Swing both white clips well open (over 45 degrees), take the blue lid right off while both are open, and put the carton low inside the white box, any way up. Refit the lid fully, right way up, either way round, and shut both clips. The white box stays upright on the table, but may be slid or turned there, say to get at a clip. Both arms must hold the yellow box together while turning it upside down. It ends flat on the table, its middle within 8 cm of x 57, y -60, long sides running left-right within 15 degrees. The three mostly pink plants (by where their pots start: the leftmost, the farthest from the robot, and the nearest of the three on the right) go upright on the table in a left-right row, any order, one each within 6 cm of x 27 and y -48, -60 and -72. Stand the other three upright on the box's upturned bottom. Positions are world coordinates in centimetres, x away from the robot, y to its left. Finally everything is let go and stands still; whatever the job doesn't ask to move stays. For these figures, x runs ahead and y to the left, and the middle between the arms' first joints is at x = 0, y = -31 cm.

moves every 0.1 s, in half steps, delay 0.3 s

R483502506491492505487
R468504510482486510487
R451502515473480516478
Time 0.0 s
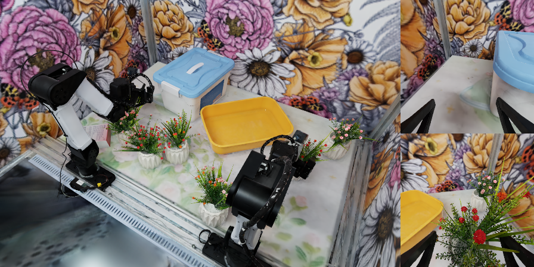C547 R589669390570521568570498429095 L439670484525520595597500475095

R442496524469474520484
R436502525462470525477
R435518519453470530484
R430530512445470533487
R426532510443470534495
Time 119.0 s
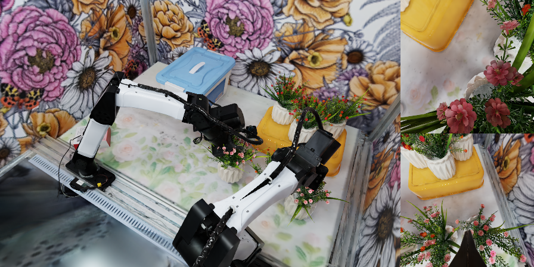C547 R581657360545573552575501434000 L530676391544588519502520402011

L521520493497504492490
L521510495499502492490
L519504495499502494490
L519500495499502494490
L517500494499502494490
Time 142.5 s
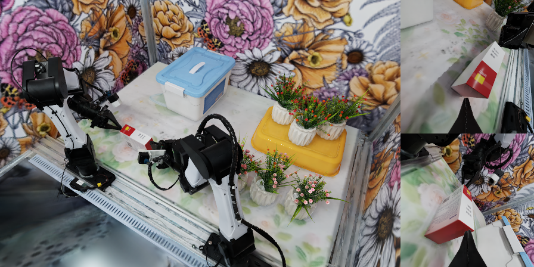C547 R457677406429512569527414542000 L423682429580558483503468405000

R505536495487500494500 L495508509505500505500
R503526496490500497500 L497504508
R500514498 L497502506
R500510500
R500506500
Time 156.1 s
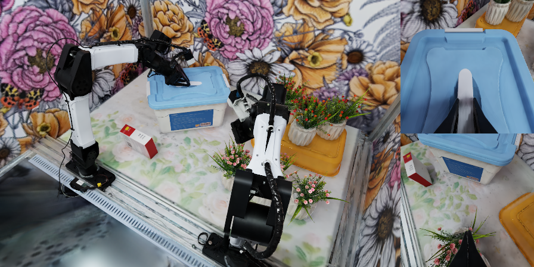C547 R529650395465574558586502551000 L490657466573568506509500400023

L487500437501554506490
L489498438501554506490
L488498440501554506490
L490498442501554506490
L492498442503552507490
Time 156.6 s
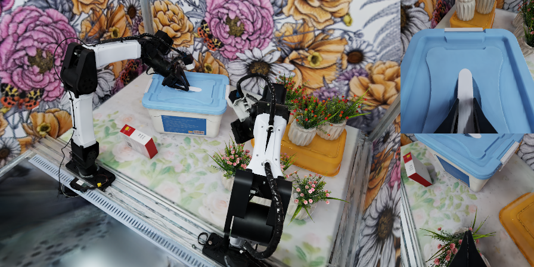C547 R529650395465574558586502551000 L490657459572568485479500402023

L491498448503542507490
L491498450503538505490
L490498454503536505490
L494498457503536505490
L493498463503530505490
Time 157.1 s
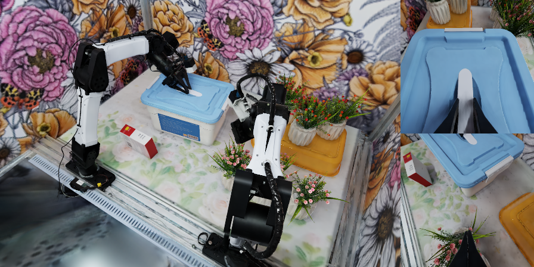C547 R529650395465574558586502551000 L491657454566568467456500410023

L495498463503530505490
L495498463503530505490
L494498469505526505490
L490498472505520507490
L489498476505514507490
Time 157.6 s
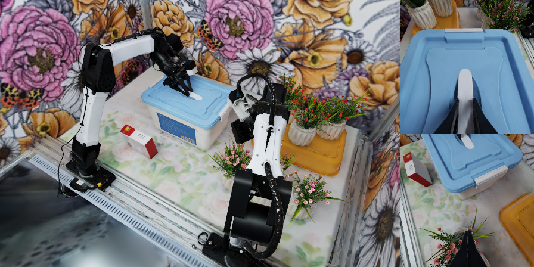C547 R529650395465574558586502551000 L492657451561567458444499417023

L489498478505510507490
L489498480505510507490
L488498482505510507490
L488498484505508507490
L489498492505504505490
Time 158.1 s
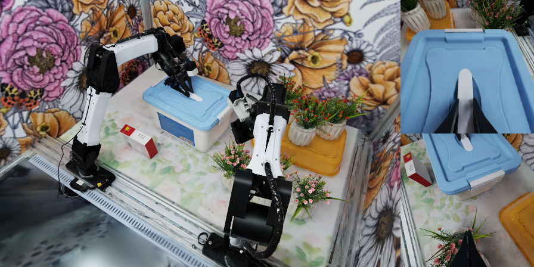C547 R529650395465574558586502551000 L493657449559567455439499421023

L490498499503500505490
L490498503503498505490
L492498501
L492498501
L492498501
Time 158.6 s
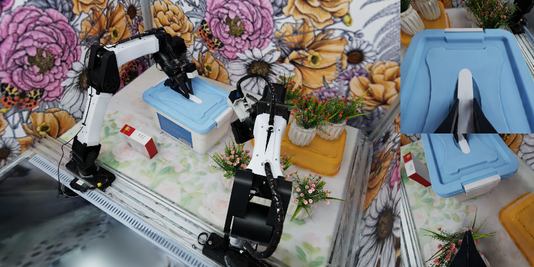C547 R529650395465574558586502551000 L493657447556568453436500423023

L492498501
L494498501
L494498501
L494498501
L496498501
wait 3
R494490517500496500500 L500498498
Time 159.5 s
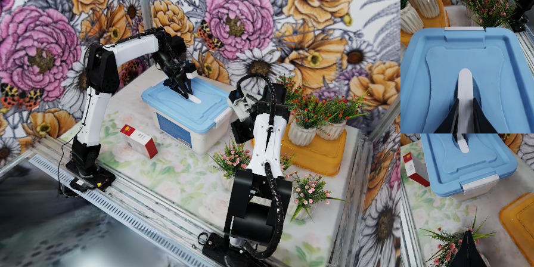C547 R529650395465574558586502551000 L492657447556569454436500423023

R485480534500494498500 L501498496500502500490
R472466567498488498500 L501498496500502500518
R460466585494484497500 L502498498500500498518
R451480600488484496500 L501476496497498495516
R449498602484486496500 L510458501496496487500
R455520587480490497500 L507438505492490483495
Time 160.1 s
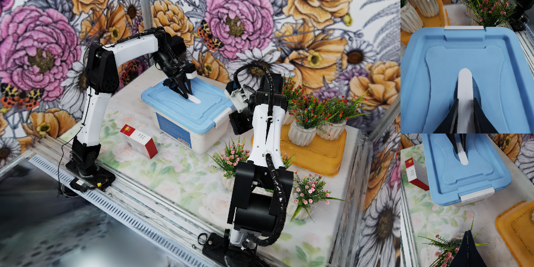C547 R526643405463572558583497556000 L490657446553571454436498423038

R461534573478494497500 L503418507491484480495
R473538549480498497500 L475422531494462487474
R479534535482498497500 L448426555501442496477
R488526512484500500500 L428440579506424501476
R496520501488502500500 L428456597510416501487
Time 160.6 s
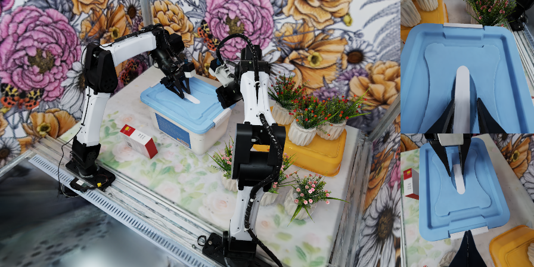C547 R517642426460576551577498564000 L487653447554573457442495419024

R497520492488502500500 L444472597508420499500
R497520492490502501500 L458478595509428495500
R497518493492500501500 L478478582512444490500
R497518495492500501500 L490474569512456486500
R497516495492500501500 L509472550512474484500
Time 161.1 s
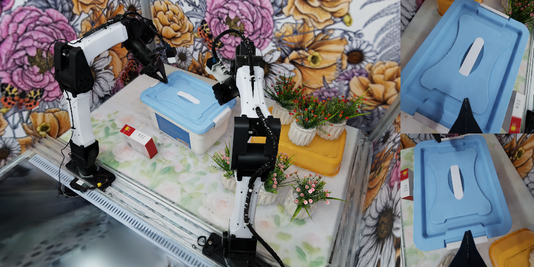C547 R516643428461578549577499564000 L467647459557581488488494401000

R496514497494500501500 L521470539511486481500
R498510500 L528472530509496479500
L531472525509500479500
L531472523509502479500
L531472523509502479500
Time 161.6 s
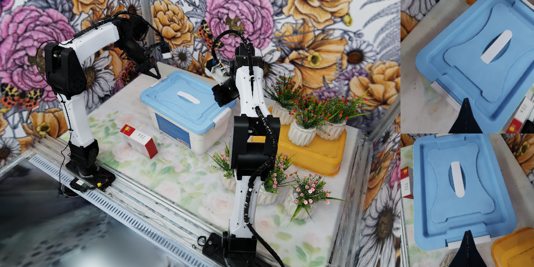C547 R516646428460579546577501564000 L462647465554584501508496400000

L529474520509502479500
L526476516507504481500
L521480509504504484500
L514486504501504490500
L508492501501502494500
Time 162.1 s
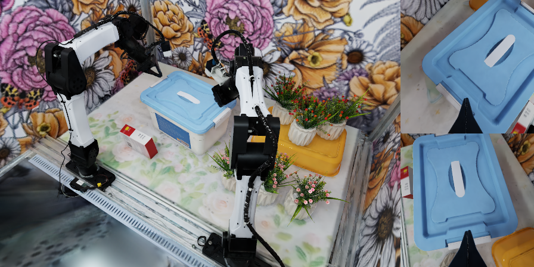C547 R516646428460579546577501564000 L464646467558581504509499400000

L504496501
hold
hold
hold
hold
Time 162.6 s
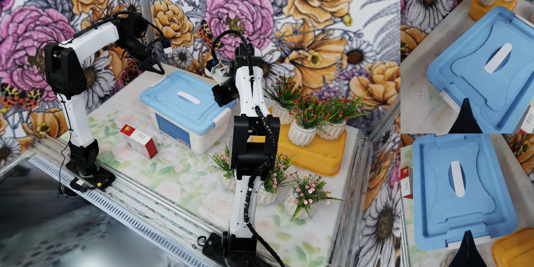C547 R516646428460579546577501564000 L466644468563578504508499400000

R498520498 L495520503
R497538495 L493540507
R495558493 L489564508
R493556491 L487578508
R492536497510498499500 L493570507
R496518501514498500500 L497556508506502499500
R501528496506500499500 L499544506508502497500
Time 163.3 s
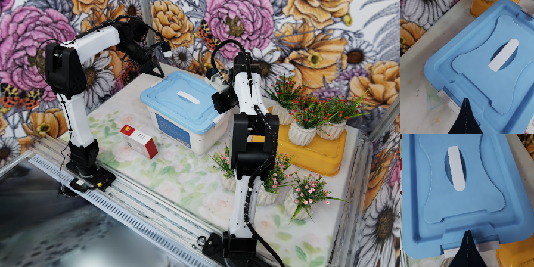C547 R515658426460582541577506564000 L464653469561579503510496401000

R505536491 L495546505506502499500
R518536476 L482544510
R527536465492500499500 L471544518499502508500
R533536456490500499500 L460544523498502512500
R542534449486500496500 L456544524496502512500
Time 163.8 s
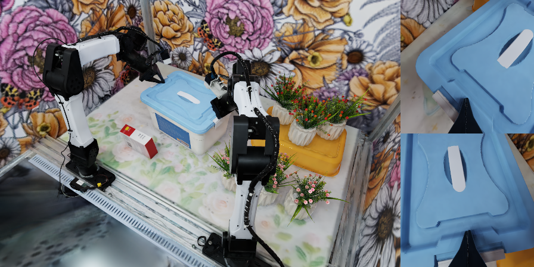C547 R515658428459577549576499565000 L464657470566575506509500400000

R551530443484502496500 L452540527494502513500
R553526439483504494500 L450536525492502513500
R552516435483504494500 L452522522494502513500
R550508432482502495500 L459506518495504509500
R541484439484502496500 L468478512497506508500
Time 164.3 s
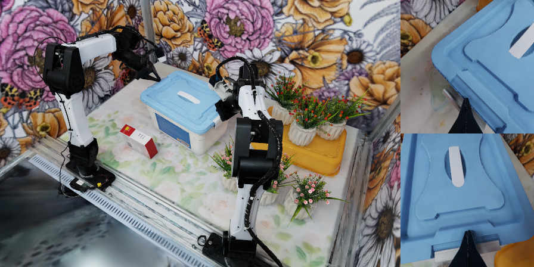C547 R519657425456574551575498566000 L457659477566575507511500401000

R527450451492500497500 L473462506495506507500
R515428466 L480462497493506507500
R512420475 L485472490489506507500
R510444475 L488500484487506506500
R506466475 L492520483485506506500
